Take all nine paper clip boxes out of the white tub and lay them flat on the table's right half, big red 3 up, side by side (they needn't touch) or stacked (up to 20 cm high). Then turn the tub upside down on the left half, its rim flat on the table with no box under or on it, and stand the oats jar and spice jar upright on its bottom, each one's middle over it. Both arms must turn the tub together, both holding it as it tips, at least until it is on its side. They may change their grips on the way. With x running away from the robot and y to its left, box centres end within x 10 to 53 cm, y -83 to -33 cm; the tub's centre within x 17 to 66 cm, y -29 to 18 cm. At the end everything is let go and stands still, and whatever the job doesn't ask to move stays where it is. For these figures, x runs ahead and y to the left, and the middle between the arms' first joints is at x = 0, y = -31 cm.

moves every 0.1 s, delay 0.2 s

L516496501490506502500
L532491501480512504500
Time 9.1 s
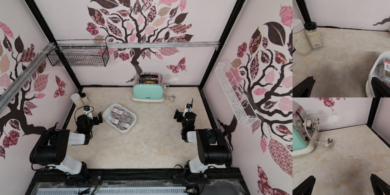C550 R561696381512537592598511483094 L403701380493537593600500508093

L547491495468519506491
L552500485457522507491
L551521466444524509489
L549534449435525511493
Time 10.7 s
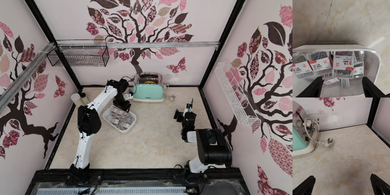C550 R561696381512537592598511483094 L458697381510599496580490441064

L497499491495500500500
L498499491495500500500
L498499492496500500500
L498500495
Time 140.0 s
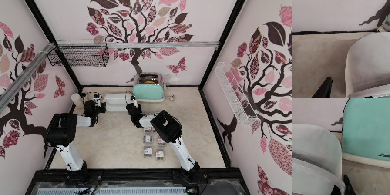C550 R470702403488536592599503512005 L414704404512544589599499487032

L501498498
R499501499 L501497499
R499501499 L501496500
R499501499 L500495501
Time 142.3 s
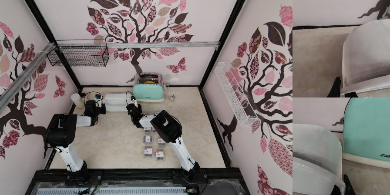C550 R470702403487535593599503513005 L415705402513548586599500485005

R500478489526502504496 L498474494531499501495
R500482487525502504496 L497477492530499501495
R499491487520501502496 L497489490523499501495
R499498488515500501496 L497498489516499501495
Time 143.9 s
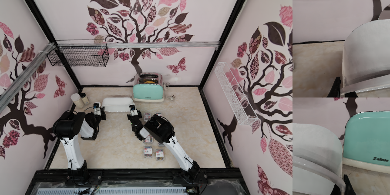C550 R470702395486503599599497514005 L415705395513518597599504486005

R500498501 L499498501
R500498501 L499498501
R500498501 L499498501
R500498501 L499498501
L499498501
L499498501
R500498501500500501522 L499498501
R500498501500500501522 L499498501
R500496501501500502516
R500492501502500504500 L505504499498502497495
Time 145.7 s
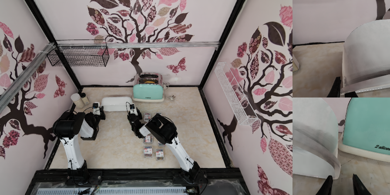C550 R470708395489526596599493513035 L413705396510517598599506489005

R499496500485500500495
R502504501490500499495
R504502501494500500466
R503497503497500501469
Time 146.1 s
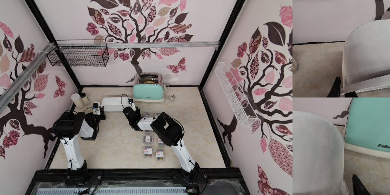C550 R468704395490543590599496513033 L414705396511517598599505488005

R501493503498500502488
R502493503499500501495
R501493502499500500495
R502493502499500500495
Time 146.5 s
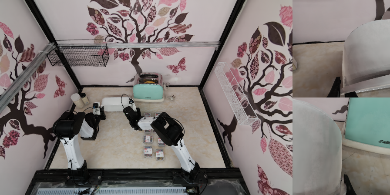C550 R469705394490546588599497513006 L414705396511518598599504488005

R502493502
R502493502 L501498500
R502493502 L501498500
R502494501 L501497500
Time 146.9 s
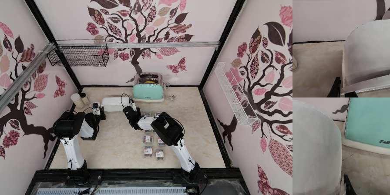C550 R469705395490547588599497513006 L414705396511518598599504489005

R502495501 L501497500
R502495501 L501498500
R501496501 L500498500
R501497501 L500498500
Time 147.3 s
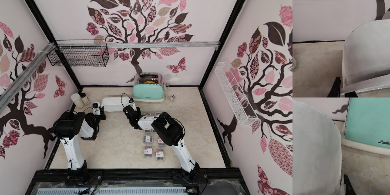C550 R469704395490548587599497513006 L414705396511518598599503488005

R500497501
R500498501
hold
hold
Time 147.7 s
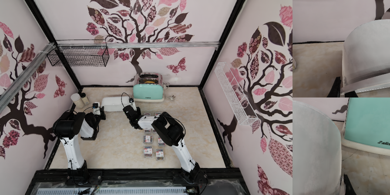C550 R469704395490548587599497513006 L414705396511517598599503488005

L499500500500500502540
L499501500500500502540
L499503500499499499533
R498498500 L498508499496499497507
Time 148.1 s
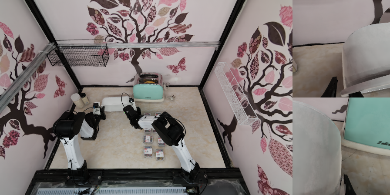C550 R469704395490548587599496513006 L414703396512515598599507487030

R497498499 L498510499495499496500
R498498499 L499510499495499496500
R498498499 L499510499495499497500
R498498500 L499508499496499497500
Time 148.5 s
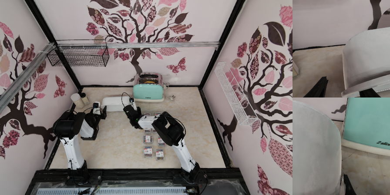C550 R470704395491548587599496513006 L414702396512513598599508487049

R497490500510501503495 L497499490499495497500
R496482501518502505495 L497489480501491497500
R498481497524502506495 L498488472501490497500
R497483491526501506495 L499484471503490498500
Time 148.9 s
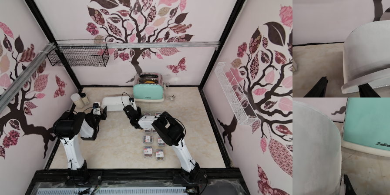C550 R470703396491545589599496512006 L414705395511517598599505488049

R497490487527501505495 L497485473503490498500
R499497485527501504495 L497489472502490498500
R500507484524501502495 L498490474502492498500
R502512483522501501495 L498490476503493499500
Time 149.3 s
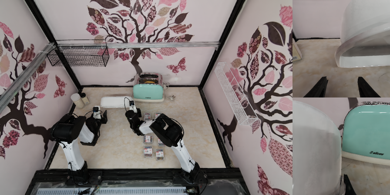C550 R470698393491522597599497510006 L416704386505520598600502494049

R501517485516500499495 L498493482502495499500
R500523487512499498495 L499495487502496500500
R500519490507498499495 L498492494503497500500
R500514492504498499495 L497491496504497500500
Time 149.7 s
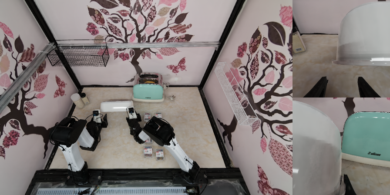C550 R470703389492504600599493509006 L417705379502523597600501498049

R499509494 L496491497504498500500
R499508495 L497491497504498500500
R499511495 L497491497503498501500
R498513495 L497492497503498501500
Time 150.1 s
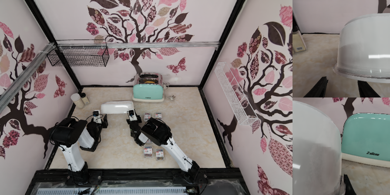C550 R470704388492499600599491508006 L418705378501523597600501499049

R498514495 L498492498503499501500
R498513496 L499493500
R499508498 L500495500
L500497500
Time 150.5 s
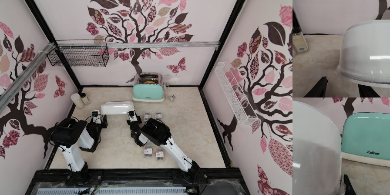C550 R470706387491499600599491508006 L417704377500521598600501500049

R498498500
R498499500
hold
hold
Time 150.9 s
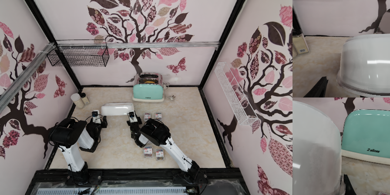C550 R470707386491500600599491509006 L417703377499520598600501500049

R499499501500499501540
R499500500500500501540
R500501501499500500533
R500503501499501499507
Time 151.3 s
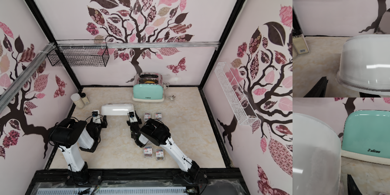C550 R470707386490499600599492510030 L417703377499520598600502500049

R500503501
R500503501
R500503501
R500503501
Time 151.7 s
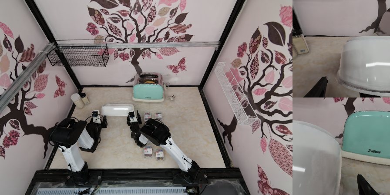C550 R470706386490498599599493510050 L417703377499520598600502500049

R502500493497504501500 L500501497498500499500
R504499484495508505500 L500502493496500499500
R503498475493509507500 L500507489496499499500
R503495469493510508500 L500515486495500499500
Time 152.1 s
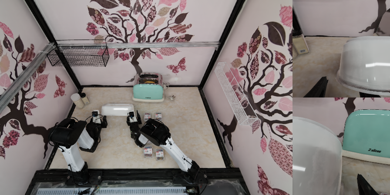C550 R470708386491500600599493509050 L417702377499520598600502500049

R503493468494510508500 L500526484490499499500
R503496468494510507500 L499529484488499499500
R505509474492507504500 L500528487490499499500
R507519480491505501500 L499527489491499499500
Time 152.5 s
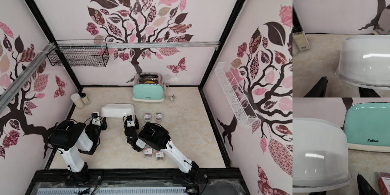C550 R467708376496507600600499504050 L417704373500523597600502500049

R509519488491504500500 L499531489490499499500
R508515492491503500500 L499533489490499499500
R507512493490503500500 L499530491491499499500
R506511493489502501500 L499526493492499499500
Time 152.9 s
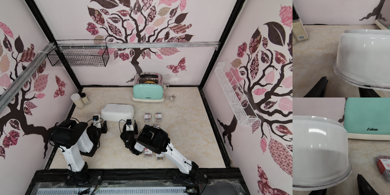C550 R466714370498516599600500502050 L417712370500532595600502499049

R504507492488502501500 L499520493493499498500
R502505492487501501500 L500517492493499498500
R501502487487500501500 L500514487493499498500
R501499482488500500500 L500513481492499499500
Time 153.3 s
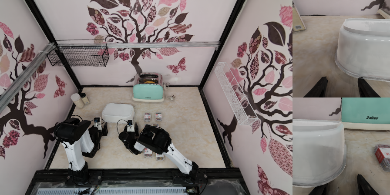C550 R467719368500526596600500499050 L417718368500538592600503499049

R501494475488500500500 L500508473487499499500
R501489471487500500500 L499501470483498499500
R503482468486501501500 L498495466481498499500
R504476466486502501500 L496504459476498501500
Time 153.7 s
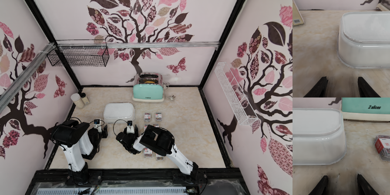C550 R467720363500538592600500500050 L418717363501542591600501498049

R506481476490502500500 L494528460473498503500
R508490486494502499500 L493542467474498504500
R510499495496502497500 L492543477478497504500
R508500498498502497500 L494532484484497503500
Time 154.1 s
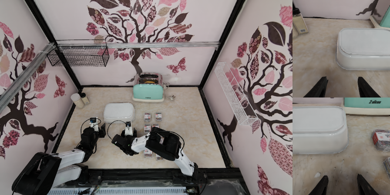C550 R465714354498548588600503501050 L419705357503544590600498498049

R506497500 L496518491491498501500
R504495501 L497512494494498501500
R502494502 L497508496495498500500
R501493502 L498504498497498500500
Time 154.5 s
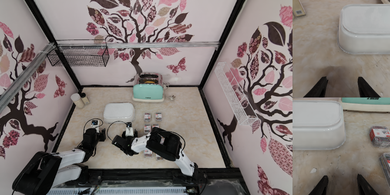C550 R467715353501551586600500499050 L418714353501557582600501498049

R500493502 L499501501
R499493501 L500497503
R499495501 L501496504
R500498501 L501496503
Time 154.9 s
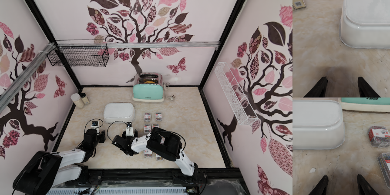C550 R467714353501551586600500499050 L417716351499560580600501500049

L500497502
L500498501
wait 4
R504483496 L497482501
R507466491 L494466501
R511448483496485498500 L483449504499497500500
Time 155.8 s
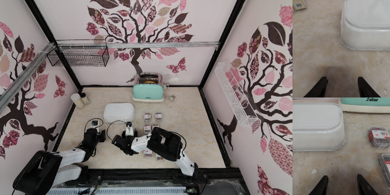C550 R467713353501551586600501499050 L417715352499560580600501501049

R513441475492471495500 L474451502493493502500
R515459469487456490500 L461465514490482503509
R508479469485446488500 L454475528492473502509
R509504468483442485500 L448489541493465502513
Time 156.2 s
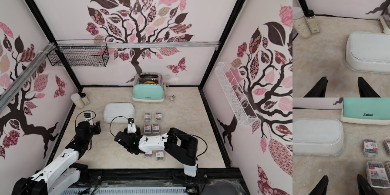C550 R472694349488551585599503511050 L411692359493550586600499508051

R508516465483440485500 L444494547495460501509
R510516474484449488500 L444492547498459502513
R515513483486458491500 L443486547500458502509
R508513486489471493500 L444485546501458503512
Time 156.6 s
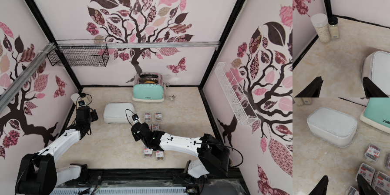C550 R479687344460563566585499553050 L398687375467557576592503538068

R500514483491479496500 L445489545499458503508
R492512480493484498500 L446495546499462503511
R491508484495488500500 L447500548500466503508
R493506488496492500500 L455515534499476502506
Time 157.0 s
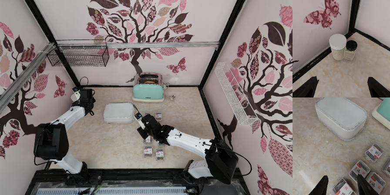C550 R485688344452571551572499569050 L383679398440553560571501571083

R494506490496493500500 L463526522497485501500
R495505493497495500500 L478527504495492501500
R496504495498497500500 L488518499495496501500
R497503497 L494510497497498501500
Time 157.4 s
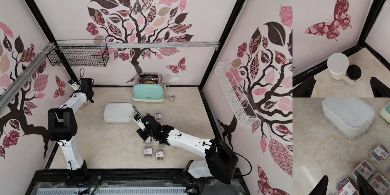C550 R484689342449572547567500574050 L370680413428551546553499585090

R498503499 L496507497497498501500
R499503500 L496507497497498501500
R500503501 L496507497497498501500
L496508497497498501500
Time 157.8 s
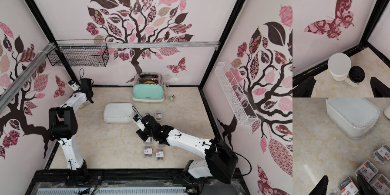C550 R483690341447573544566501576050 L369682413427552545552500585090

L497508497497498501500
L497507498
L499503499
L499500500
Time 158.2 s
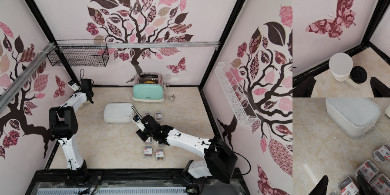C550 R483690341448573544565501576050 L368684413426552543551502586090

hold
hold
hold
hold
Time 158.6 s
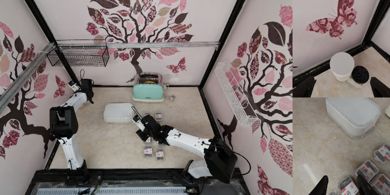C550 R483690341448573544565501576050 L367684412426552542551503586090

L490508505501497500500
L481516510501493500500
L476522513500492500500
L476525511500493500500
L481522507499496500500
L485516506
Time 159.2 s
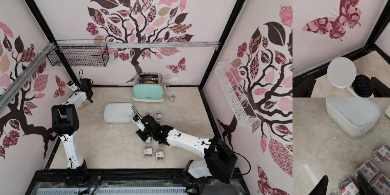C550 R483690341448573544565501576050 L362689416423552538545502589090

L487512508
L488511510
L493507509
L497504508
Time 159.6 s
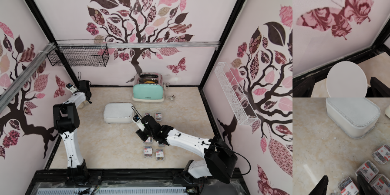C550 R483690341448573544565501576050 L356695417422552533541504591090

L501500507502503500500
L502499507502503499500
L503500506
L503501505
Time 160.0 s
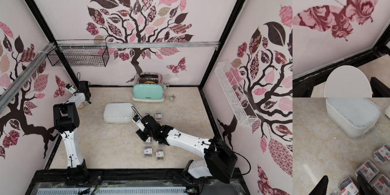C550 R483690341448573544565501576050 L354697418421551533541503591090

L502501505
L502501503
L502501502
hold
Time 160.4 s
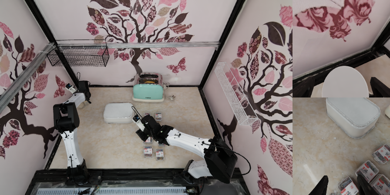C550 R483690341448573544566501576050 L354696419422551535542502591090

hold
L500501499499500500463
L500501499499500500463
L500501499499500500479
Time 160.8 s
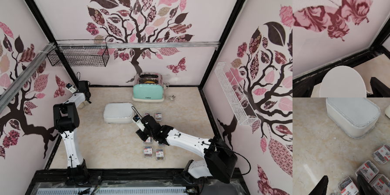C550 R483690341448573544566501576050 L355696419423552536543501590082

L500501499499499500490
L500501499499499500490
L500501499499499500490
hold
hold
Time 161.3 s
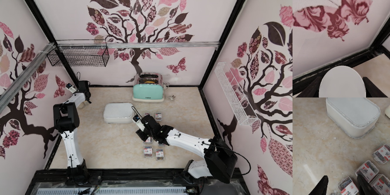C550 R483690341448573544566501576050 L355696419423552536543502590063

hold
hold
hold
hold
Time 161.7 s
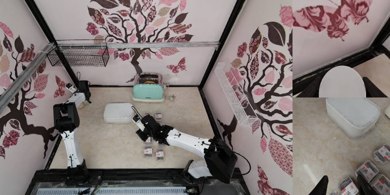C550 R483690341448573544566501575050 L355696419423552536543502590063

L498486493
L496472486
L501449475501504501490
L507427465502508501490
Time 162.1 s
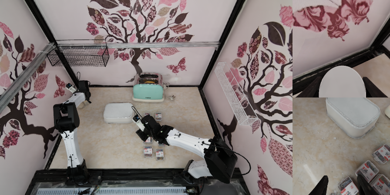C550 R483690341448573544566501575050 L355696419423552536543502590063

L533419470507520502490
L557418484512530502490
L578438492511538502490
L592458502509543501490
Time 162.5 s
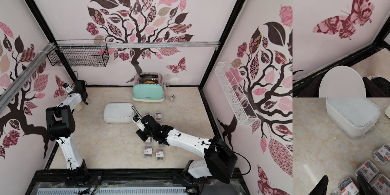C550 R483690341448573544566501575050 L358685407426555539550506586063

L595470503507544500490
L591470501507543500490
L590465499509543499490
L590460498511543499490
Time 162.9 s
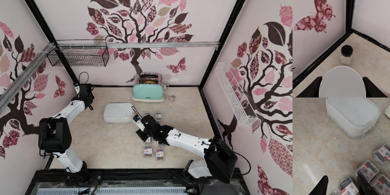C550 R483690341448573544566501575050 L387679402448557564580506560063

L593462498511543498490
L595467498510544497490
L595469497509544497490
L594470495509544496490
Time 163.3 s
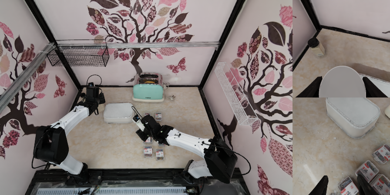C550 R483690341448573544566501575050 L414676398479559578597505523063

L593463495512543496490
L593456496514542494490
L574467502516532493490
L556481507517523493490
